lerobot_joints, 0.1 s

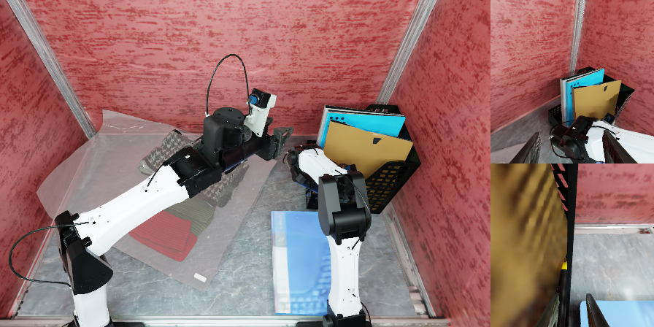R joints 9 126 96 -79 54 109, 376 -383 100, -7 -83 -55, -100 4 6, 23. L joints -51 109 113 -13 -5 -7, 373 -145 406, 68 -72 -15, -71 -69 12, 61. Camera -127 -60 872, 64 -1 -77, 0 -100 1
{"right_j1.pos": 8.8, "right_j2.pos": 125.6, "right_j3.pos": 96.3, "right_j4.pos": -79.3, "right_j5.pos": 53.6, "right_j6.pos": 109.0, "right_grip.pos": 24, "left_j1.pos": -51.0, "left_j2.pos": 109.1, "left_j3.pos": 113.1, "left_j4.pos": -12.8, "left_j5.pos": -4.7, "left_j6.pos": -7.5, "left_grip.pos": 64}

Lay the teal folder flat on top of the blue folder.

{"right_j1.pos": 10.2, "right_j2.pos": 119.8, "right_j3.pos": 95.6, "right_j4.pos": -78.0, "right_j5.pos": 62.0, "right_j6.pos": 103.7, "right_grip.pos": 25, "left_j1.pos": -51.0, "left_j2.pos": 109.1, "left_j3.pos": 113.1, "left_j4.pos": -12.8, "left_j5.pos": -4.7, "left_j6.pos": -7.5, "left_grip.pos": 63}
